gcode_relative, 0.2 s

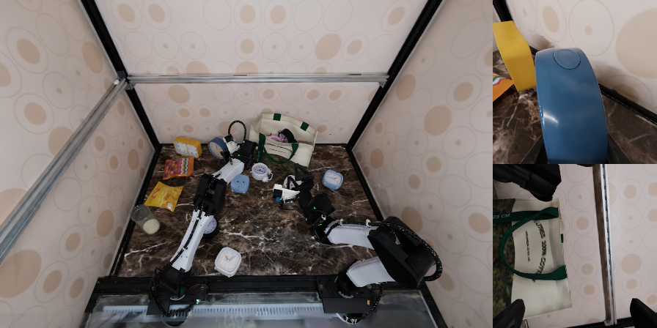R 362 -132 237, 96 24 12, -9 -11 99, 93. L 625 161 84, 70 62 -35, 65 -76 -4, 45. Camera -123 68 882, 64 -2 -77, -1 -100 1

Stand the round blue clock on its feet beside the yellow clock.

T1 G91 G1 X0.1 Y0.0 Z-0.3 A0.0 B0.0 C0.0 S93.8
T2 G91 G1 X0.0 Y-0.6 Z0.7 A0.0 B0.0 C-0.2 S0.0
